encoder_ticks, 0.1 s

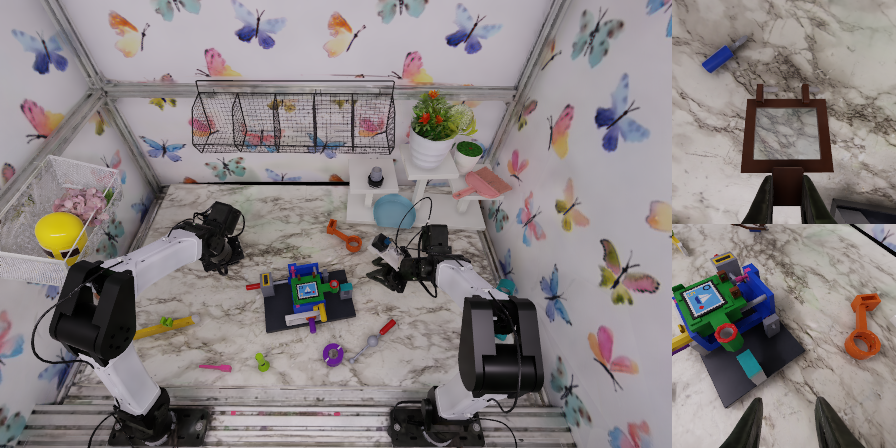R joints 0 90 52 -22 -47 -53, 340 -182 131, 34 74 -58, 91 -42 0, 37. L joints -18 103 72 -38 -13 -40, 392 219 97, 40 11 -91, 40 -92 6, 21. Camera -125 -75 881, 63 -1 -77, 0 -100 1
2044,3072,2636,1794,1508,1449,37,1847,3215,2865,1613,1897,1591,21

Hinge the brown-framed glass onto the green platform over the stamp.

2044,3072,2636,1795,1507,1449,37,1784,3234,2928,1536,1889,1529,0
